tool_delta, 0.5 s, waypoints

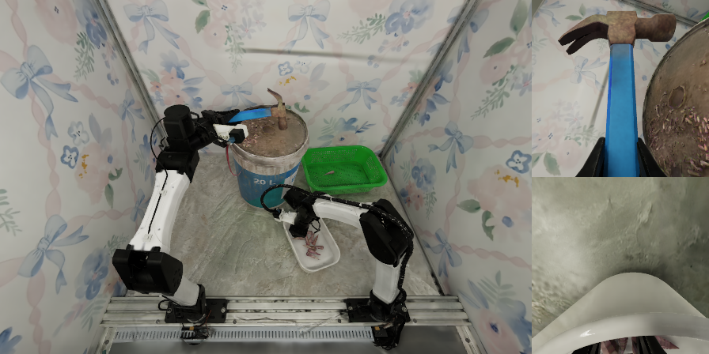R 130 859 403, -13 99 4, 36 1 93, 30. L -87 404 558, 70 2 71, 18 96 -21, 25. Camera 884, 0 78 63, 100 -1 0

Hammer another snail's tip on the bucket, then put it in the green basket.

R497503514501498500499 L500500500500500500475
